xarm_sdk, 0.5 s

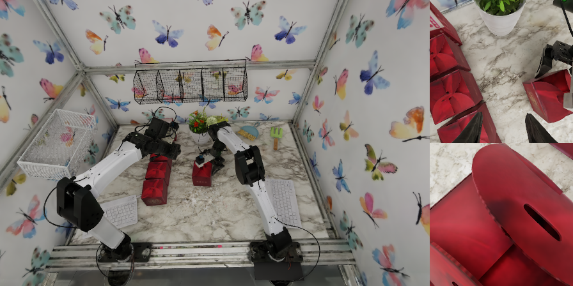R 367 -25 54, -39 41 -82, 74 67 -2, 81. L 374 120 204, 50 -23 -84, -42 -91 0, 50. Camera -147 -82 893, 63 2 -78, 0 -100 -3
right.set_servo_cartesian([366.9, -25.4, 54.3, -178.9, -34.4, 131.2])
right.set_gripper_position(744)
left.set_servo_cartesian([374.1, 119.6, 204.3, -179.8, -33.4, -24.9])
left.set_gripper_position(460)

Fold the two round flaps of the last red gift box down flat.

right.set_servo_cartesian([378.3, -59.3, 68.0, -179.0, -33.3, 125.4])
right.set_gripper_position(754)
left.set_servo_cartesian([366.8, 110.8, 202.5, -179.8, -33.5, -23.7])
left.set_gripper_position(463)
